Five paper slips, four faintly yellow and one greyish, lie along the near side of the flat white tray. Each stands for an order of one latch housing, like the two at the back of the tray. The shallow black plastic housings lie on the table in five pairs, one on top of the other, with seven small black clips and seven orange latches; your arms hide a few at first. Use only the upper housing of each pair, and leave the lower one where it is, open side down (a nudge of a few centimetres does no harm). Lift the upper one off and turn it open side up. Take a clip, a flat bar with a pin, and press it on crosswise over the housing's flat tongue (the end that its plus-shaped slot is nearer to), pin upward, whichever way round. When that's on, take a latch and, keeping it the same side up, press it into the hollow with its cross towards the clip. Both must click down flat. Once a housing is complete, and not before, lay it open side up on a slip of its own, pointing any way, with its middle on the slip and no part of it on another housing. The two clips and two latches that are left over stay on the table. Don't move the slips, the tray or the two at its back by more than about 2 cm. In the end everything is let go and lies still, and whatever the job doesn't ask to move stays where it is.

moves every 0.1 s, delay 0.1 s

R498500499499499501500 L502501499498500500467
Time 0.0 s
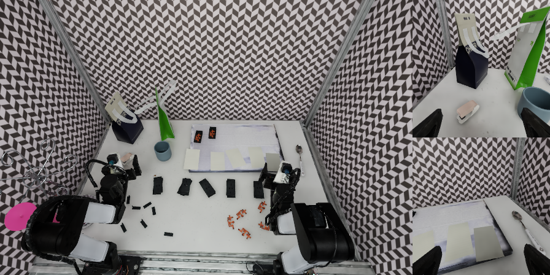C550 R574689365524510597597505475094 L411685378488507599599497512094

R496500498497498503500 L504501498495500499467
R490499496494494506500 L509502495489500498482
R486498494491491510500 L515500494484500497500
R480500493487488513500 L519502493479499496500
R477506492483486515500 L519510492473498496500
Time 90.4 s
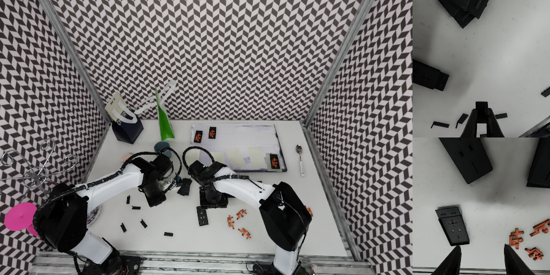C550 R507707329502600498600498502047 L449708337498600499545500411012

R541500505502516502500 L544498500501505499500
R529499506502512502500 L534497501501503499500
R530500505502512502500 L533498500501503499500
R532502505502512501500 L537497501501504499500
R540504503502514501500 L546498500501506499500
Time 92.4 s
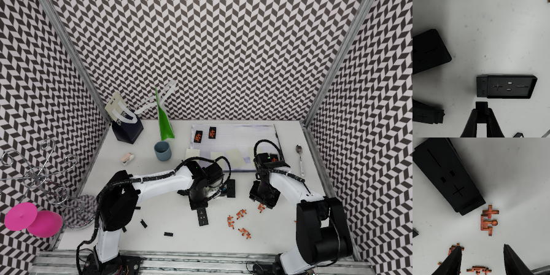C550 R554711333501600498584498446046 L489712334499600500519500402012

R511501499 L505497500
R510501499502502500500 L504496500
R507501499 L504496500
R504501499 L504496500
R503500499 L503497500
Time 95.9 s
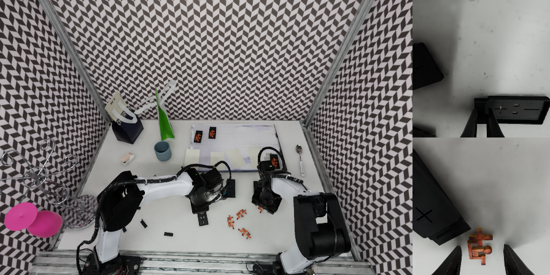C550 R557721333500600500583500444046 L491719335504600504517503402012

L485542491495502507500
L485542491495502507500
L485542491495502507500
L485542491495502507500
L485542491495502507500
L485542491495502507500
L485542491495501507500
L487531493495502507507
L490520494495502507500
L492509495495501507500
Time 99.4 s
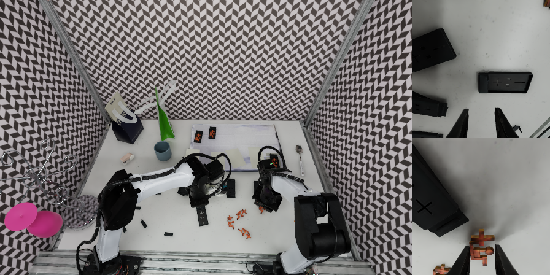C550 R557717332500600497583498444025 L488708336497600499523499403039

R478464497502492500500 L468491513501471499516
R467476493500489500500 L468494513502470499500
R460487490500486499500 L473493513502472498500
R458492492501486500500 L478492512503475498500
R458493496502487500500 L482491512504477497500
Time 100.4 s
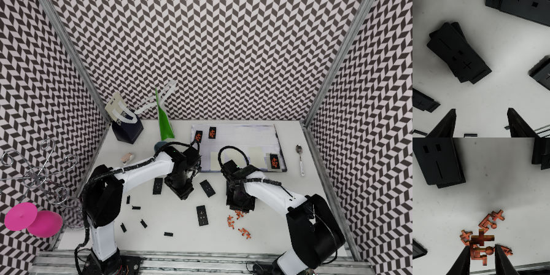C550 R529709326501600497597498478025 L470708346496600497572500430061

R461497503503489501500 L485492509504483498500
R453498502503487502500 L482492510504481498500
R460498502503489502500 L485492509504484498500
R462498502503490502500 L485492508504483498500
R460497501503489502500 L484493509504482498500
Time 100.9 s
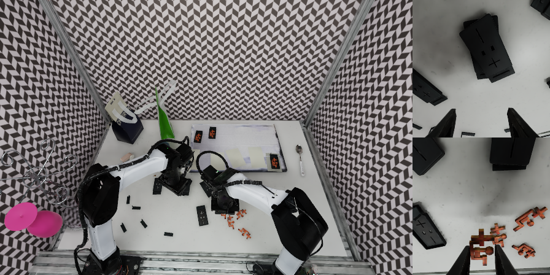C550 R515711325502600497600498494025 L464708349497600496583501445061

R455498500503487502500 L482493510504481498500
R466497501502490502500 L486492508504485498500
R472498502502492501500 L485492508504484498500
R475497502502492501500 L485492508504483499500
R473497502502492501500 L483493508503482499500
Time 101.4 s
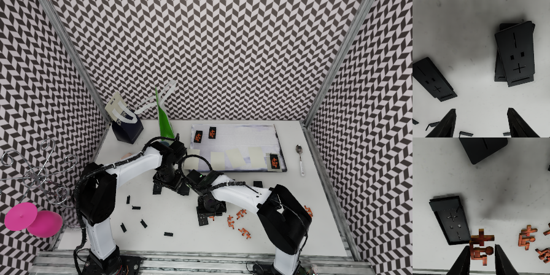C550 R502712324502600498600499507025 L458709352497600496592501461061

R478497500501492501500 L486493507504485499500
R485497501501494501500 L487493506504487499500
R489496502501496500500 L489493505504488499500
R490496501501496500500 L488493506504488499500
R489496501501496501500 L488492506504488499500
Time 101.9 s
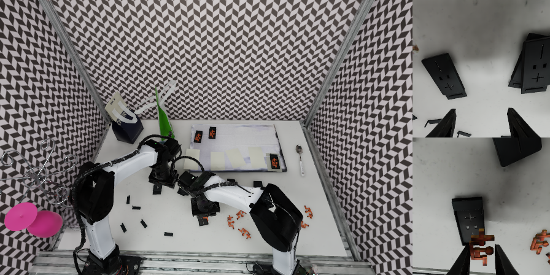C550 R497712323501600499599499513025 L454709355498600496597501476061

R491497501501496500500 L489492505504489499500
R492496502501497500500 L493492503503492499500
R493496502501497500500 L493492503503492499500
R494496502 L492493503503491499500
R495496502 L493492503504492499500
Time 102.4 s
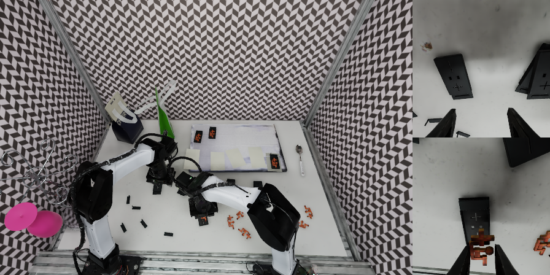C550 R495712323501600499599499515025 L451709357498600496599501485061

R495496502 L494493502504494500500
R495497502 L497492501504496500500
R498499501 L497492501504497500500
L497492501504498500500
L497492500504498500500
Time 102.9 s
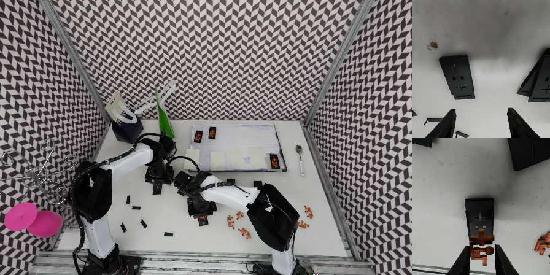C550 R494711324501600500599499517025 L450709357499600496599501489061

L498493500503498499500
L498496501
L499499501
L498502501
L498502500
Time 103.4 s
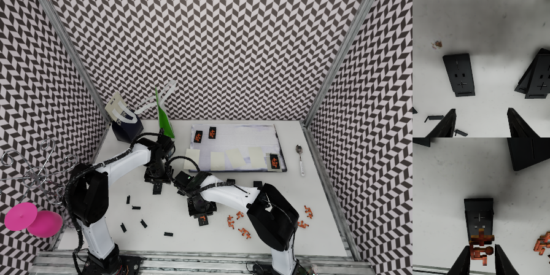C550 R494711324501600500599499517025 L450707357500600499600500491061

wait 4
R499503499
R499505498
R498510497
R498513496
R500514496
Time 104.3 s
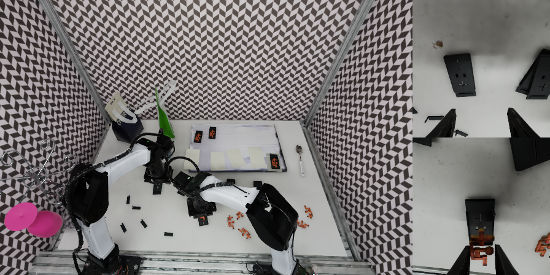C550 R494712324501600500598499517025 L450707357500600499600500491061

R501514497
R500512498
R500512499
R500512498
R500511498
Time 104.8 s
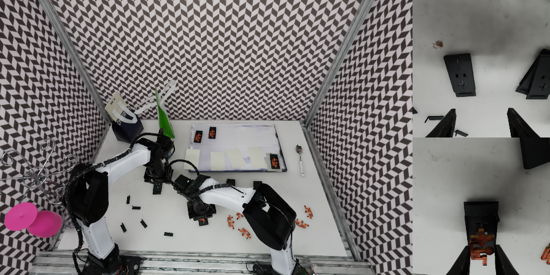C550 R493716323501600500598499518025 L450707357500600499600500491061

R500510498
R500508498
R501506498
R502505498
R502504498
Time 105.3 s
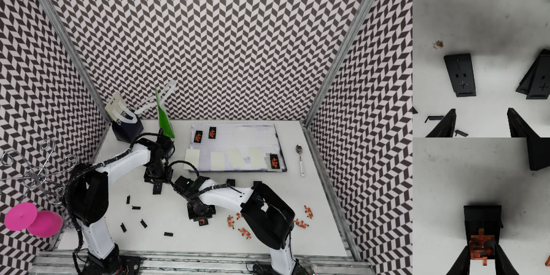C550 R493718323501600500598499518025 L450707357500600499600500491061

R502504498
R502504498
R502504498
R501502499
hold
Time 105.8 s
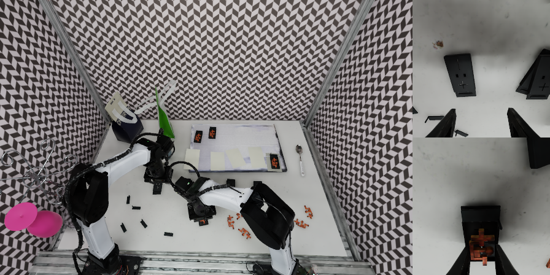C550 R494718323501600500598499517025 L450707357500600499600500491061

hold
hold
hold
hold
R500500499500500501514
R500500499500500501509
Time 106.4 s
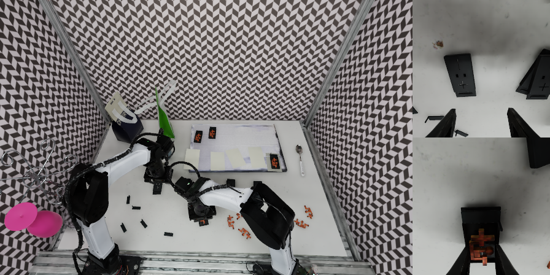C550 R494719323501600500599499517028 L450707357500600499600500491061

hold
R498498500
R499498500
R499498501
R499498501
R499494500
R499490501
R499481500
R498471500
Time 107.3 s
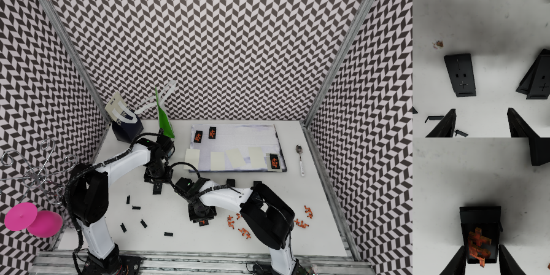C550 R494719322501600500599499517035 L450707357500600499600500491061

R498468501
R496469502
R498478501500500501475
R499486500500500500475
R499490500500500500487
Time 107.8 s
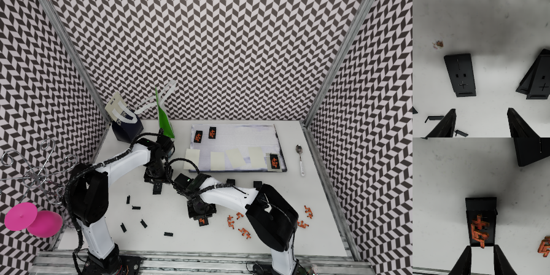C550 R494713322501600499599499517016 L450707357500600499600500491061

R498491501
R497491501
R496491502
R496495502
R498500501
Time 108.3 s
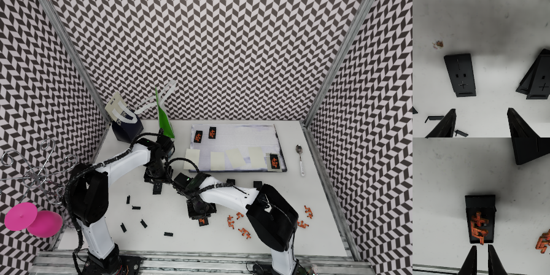C550 R494711322502600499599498517010 L450707357500600499600500491061

R500508500
R500514500
R500519500
R501522499
R500521500
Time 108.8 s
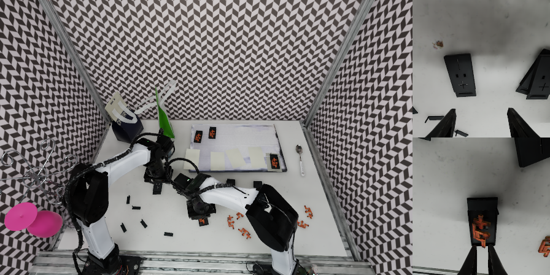C550 R493713323501600500599499517010 L450707357500600499600500491061

R500521500
R502522499
R504525497
R506526496
R506526496
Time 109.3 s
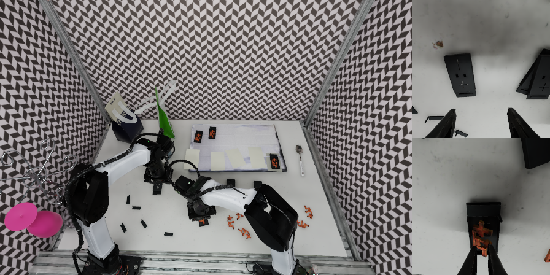C550 R493716323499600501599501517010 L450707357500600499600500491061

R506526496
R506526496
R507527495
R508527494
R511529493498500497500
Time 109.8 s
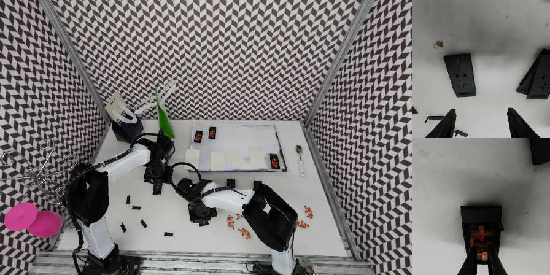C550 R494719322498600502599501517010 L450707357500600499600500491061

R511532493497500497500
R512533492497500496500
R513536491496500495500
R513539491496500494500
R514540490496500494500
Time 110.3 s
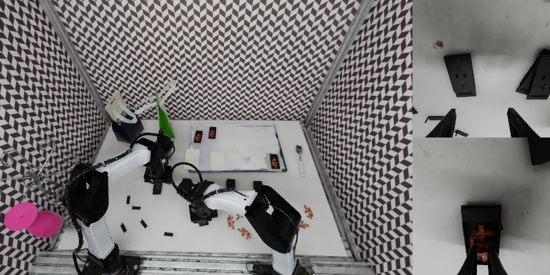C550 R494719322496600504599504517010 L450707357500600499600500491061

R514540490495500494500
R514540490495500493500
R514540490495500493500
R514540490495500493500
R514540490495500493500
R514540490495500492500
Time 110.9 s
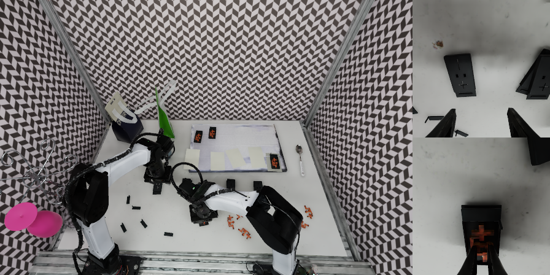C550 R494719322495600505598505517010 L450707357500600499600500491061

R514540490494500492500
R514540490494500492500
R512530492494500492500
R510520493494500492500
R508510495494500493500
R506500496495500493500
R505498497496500494500
R504496498497500496500
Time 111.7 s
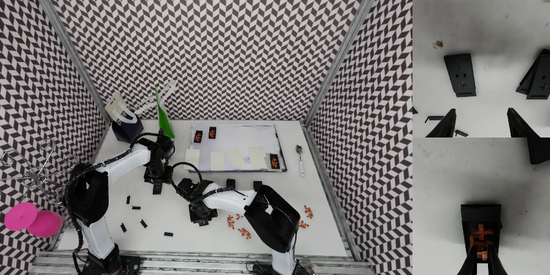C550 R494718322497600502599502517010 L450707357500600499600500491061

R503495499498500497500
R502492499498500497500
R500492501501500498500
R499494501504500499500
R501499500507500500500
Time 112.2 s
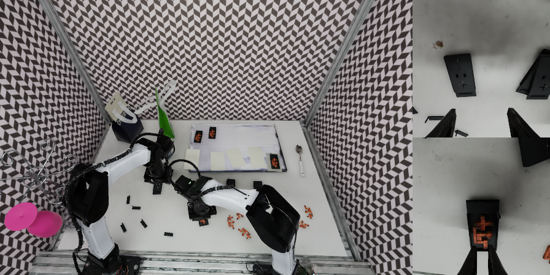C550 R493715322499600502599501517010 L450707357500600499600500491061

R502499502510500500500
R503500504510500501500
R502500506509501501500
R501501506507501501540
R502502505505501500540
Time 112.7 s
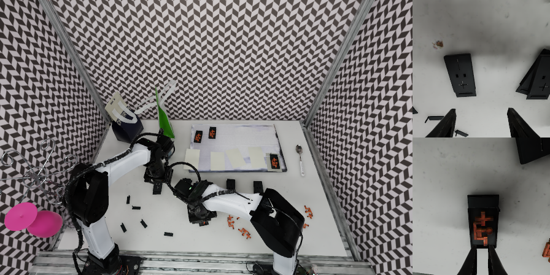C550 R493714321499600508598500518019 L450707357500600499600500491061

R502502504504501500531
R502502504503501500510
R502501503502500500506
R501500502
hold
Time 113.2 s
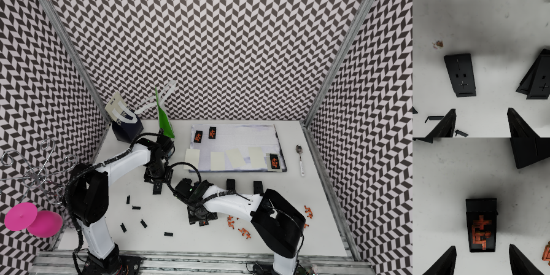C550 R494714322499599512599499517059 L450707357500600499600500491061

hold
R501502500
R501504500
R501507500
R500510500
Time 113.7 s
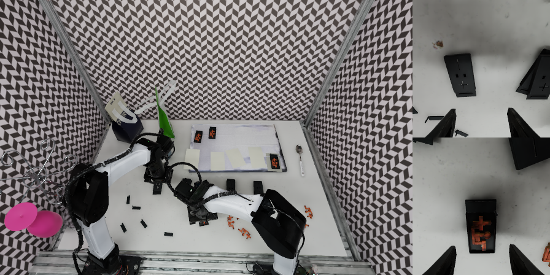C550 R494715322499599512599499517059 L450707357500600499600500491061

R500512500
R500513500
R500512500
R500512500
R500514500
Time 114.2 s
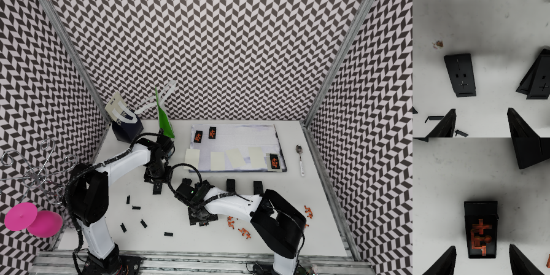C550 R494717322497599513599500517059 L450707357500600499600500491061

R501515500
R501515500
R502514499498500497500
R502513499498500497500
R503513498498500497500
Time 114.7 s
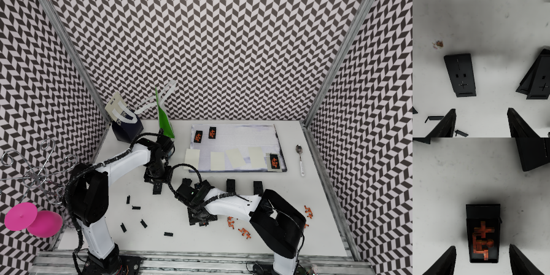C550 R493718323496599514599502517059 L449707357500600499600500491061

R503512498498500497500
R503512498497500497500
R503510498498500497500
R501506499
hold
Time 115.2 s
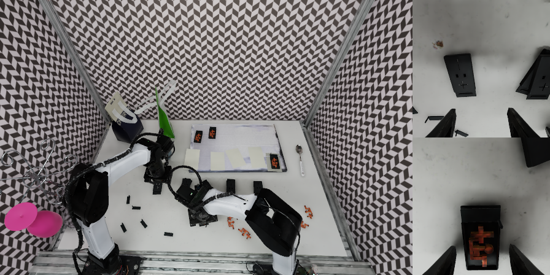C550 R494721322499599513599499517059 L449707357500600499600500491061

hold
hold
R500499500500500500495
R500499500500500500495
R500500500500500500494
R500500500500500500494
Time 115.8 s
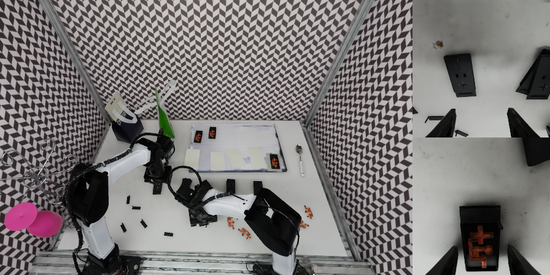C550 R494721322499599512599499517054 L449707357500600499600500491061

R500499500500500500494
R500499500500500500494
R500500500500500500494
R500500500500500500494
R500500500500500500494
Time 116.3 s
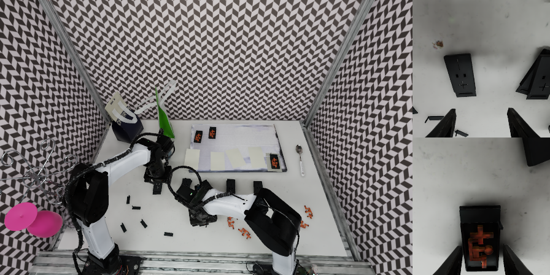C550 R494721322499599512599499517043 L449707357500600499600500491061

R500499500500500500494
R500499500500500500494
R500500500500500500494
R500500500500500500495
R500500501500500500495
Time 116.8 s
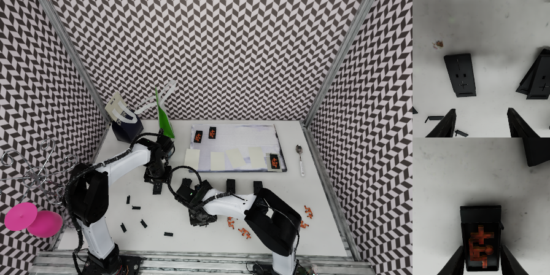C550 R494721322499599512599499517038 L449707357500600499600500491061

R500495500500500500507
R500491500
R499478501
R499466501
R499452504
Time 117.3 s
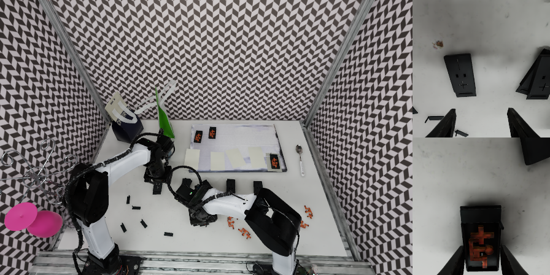C550 R494719322500599512599498517038 L449707357500600499600500491061

R503443505
R513447511
R521455516500501501500
R532472523
R535484527499502499500
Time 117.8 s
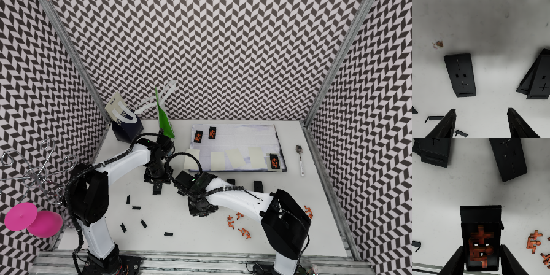C550 R496704327499599513599499515038 L449707357500600499600500491061

R530489524
R527490525500499502500
R525490526501498503500
R527491529501499503500
R519490523501498503500
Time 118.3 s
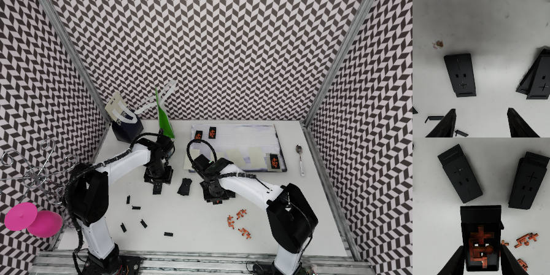C550 R510703338502599511599496509038 L449707357500600499600500491061

R518491525501498504500
R519491528502498504500
R523494532501499504500
R519496526
R518499526500498502500
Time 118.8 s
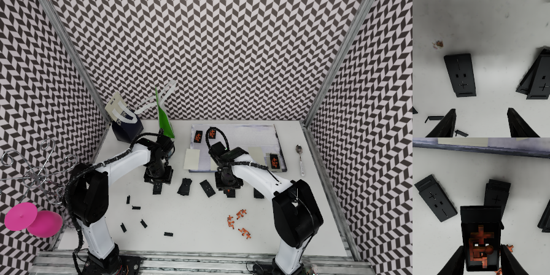C550 R521701349502599512600498506038 L449707357500600499600500491061

R518499527500498502500
R522499531
R519498526500499502500
R521499526500499502500
R520499527500499502500
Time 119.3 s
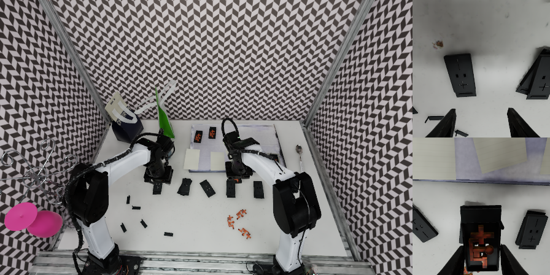C550 R532702360502599512600498503038 L449707357500600499600500491061

R523499531
R519499525500499502500
R521499525499500502500
R521499526
R525499531500500502500
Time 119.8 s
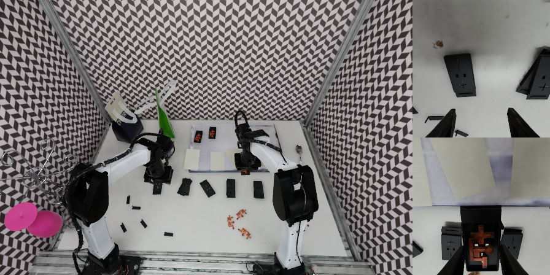C550 R542702370502599512600498500038 L449707357500600499600500491061

R521500524
R522501523
R522500525499499502500
R524500531499500502500
R527501531
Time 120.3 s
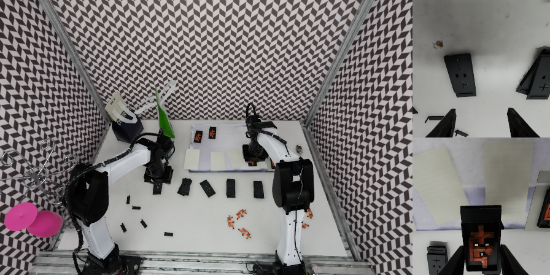C550 R552703382503599513600497498038 L449707357500600499600500491061

R528502528498501502500
R521505519
R513509512498499502500
R504516503498498503500
R499520501499498503500
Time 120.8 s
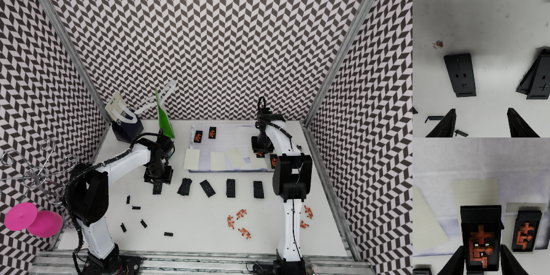C550 R563705392504599513600497495038 L449707357500600499600500491061

R498519501499498503500
R498518502
R498516504
R498513503
R498514502
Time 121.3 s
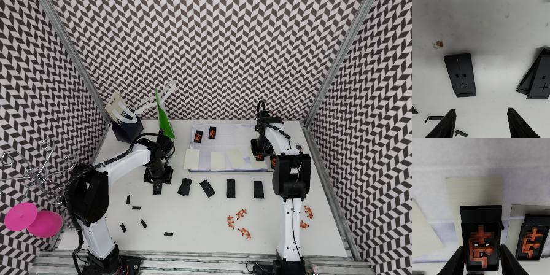C550 R563710392503599511600497496038 L449707357500600499600500491061

R498514502
R498514502
R498514501
R498514502
R498513501
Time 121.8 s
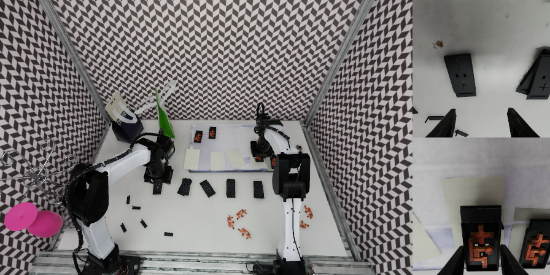C550 R563713392503599511600497496038 L449707357500600499600500491061

R498512501
R498510501
R498508501
R498507501
R498507500
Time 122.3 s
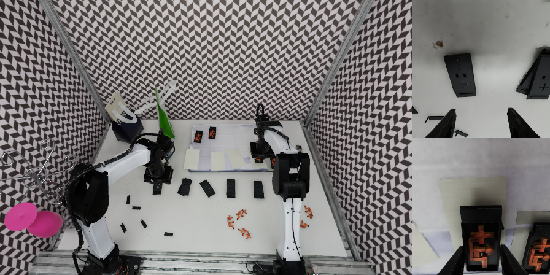C550 R563714392503599512600497496038 L449707357500600499600500491061

R498507500
R499506500
R500505500
hold
hold
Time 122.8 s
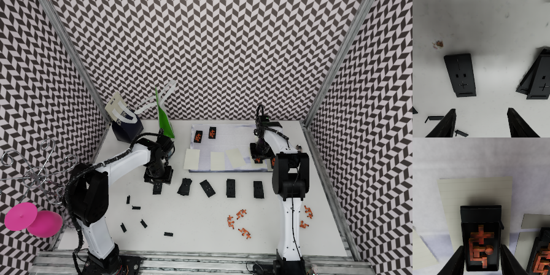C550 R562716392501599511600499497038 L449707357500600499600500491061

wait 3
L504500500
L508500500
L520501499
L530502500
L542501500
L542500501
